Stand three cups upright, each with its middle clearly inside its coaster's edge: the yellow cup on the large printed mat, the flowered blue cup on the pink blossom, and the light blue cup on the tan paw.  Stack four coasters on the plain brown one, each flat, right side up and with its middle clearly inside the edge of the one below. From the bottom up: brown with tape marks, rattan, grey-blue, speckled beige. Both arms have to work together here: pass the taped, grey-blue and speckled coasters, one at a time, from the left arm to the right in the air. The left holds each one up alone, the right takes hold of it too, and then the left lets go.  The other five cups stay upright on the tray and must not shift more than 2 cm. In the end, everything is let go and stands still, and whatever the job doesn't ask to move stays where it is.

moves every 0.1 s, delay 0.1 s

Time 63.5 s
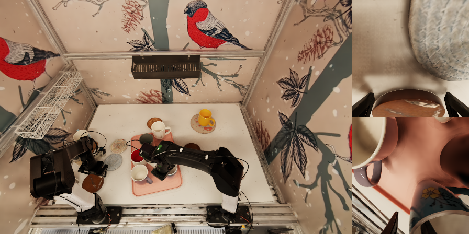C550 R484703320495600504556500583029 L389722326497598481598499481092

R502500501 L498502503
R501498501 L498502503
R500496501 L499502502
R499496501 L500502501
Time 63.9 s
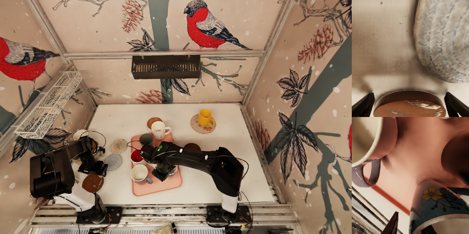C550 R484704319495600504556500583029 L389722327497598482598500482092

R500497500 L500502501
L500502501
hold
hold
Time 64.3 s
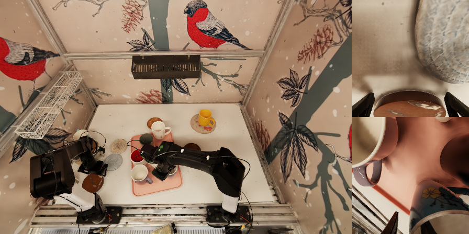C550 R484703319494600504556500583029 L389722327496598482598500483092

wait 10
R500500500500500499470 L500499498
R500500500500500499470 L500496495
R500500500500500499488 L499496493
R498500502501499500494 L499497490
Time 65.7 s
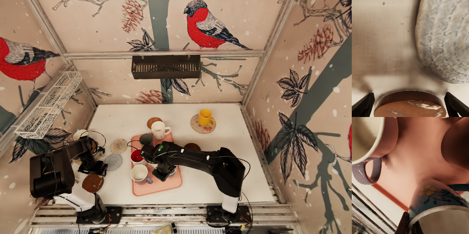C550 R484703319495600503556500583006 L388722327497598482599500483092

R498500502501500500494 L500497488
R498500502501500500494 L501497486
R503494498500500498494 L501497486498503499500
R507488494499500497494 L501498485498503499500
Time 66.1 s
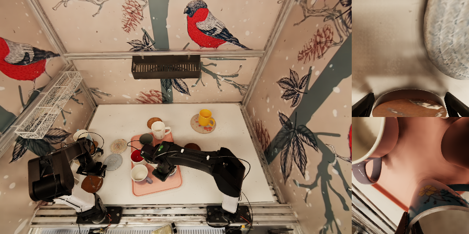C550 R484703319495600503556500583006 L387722325497599483599501485092

R508481493499500496494 L501497488498503499500
R507473492499500497494 L502497489498503499500
R503467493 L503497491498503499500
R503465493 L503497492498503499500
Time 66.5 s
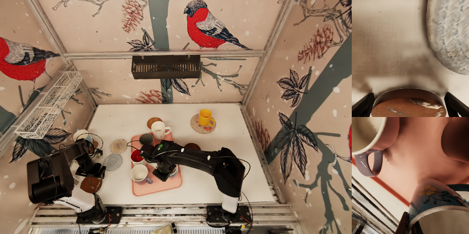C550 R486700318498600502555500583006 L387722324497599484599501485092

R504465489501501501494 L503497492498503499500
R504465484502502502494 L503497492498502499500
R512470487502506502494 L503497492498502499495
R518475492502510503494 L503498494498501499495
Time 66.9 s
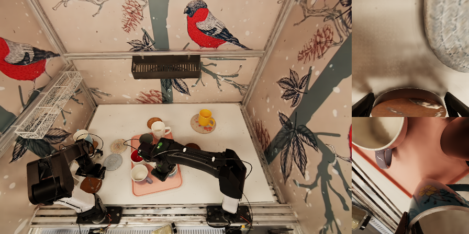C550 R485692315497600502554500584006 L387722323497599483599501483091

R531484503502516502494 L502498496499501500493
R542493509501519500494 L501498500
R543499512500519499494 L500498501
R542501514501520499494 L499499503
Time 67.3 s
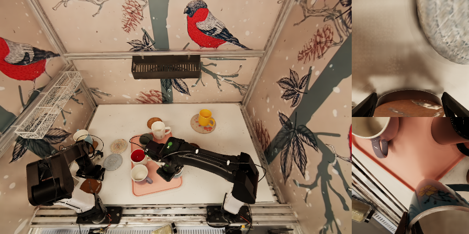C550 R493688314494600504564501577006 L388722321497598481598499483084

R541501513501520499494 L499499503
R539501513502519500494 L499499503
R540501515502520500494 L499499503
R541501516502520500494 L499500503
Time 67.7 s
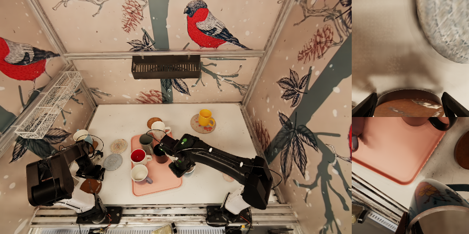C550 R506689318496600504578501563006 L388722321497598481598499483084

R538502515502519499494 L499500503
R539502515502519499494 L499500503
R540503515502519499494 L498500503
R540503514502518499494 L498500502
